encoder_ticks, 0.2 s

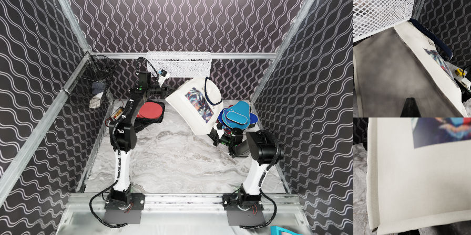R joints 1 112 32 60 -52 -11, 385 -163 68, 56 81 -20, 81 -58 -10, 0. L joints -11 131 130 -27 58 6, 551 59 289, 30 -91 -27, -87 -38 31, 0. Camera -123 38 883, 62 0 -79, 0 -100 0
2060,3320,2412,2736,1453,1928,0,1925,3544,3524,1743,2706,2111,0

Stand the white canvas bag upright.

2063,3308,2424,2761,1452,1926,0,1918,3548,3533,1717,2724,2111,0
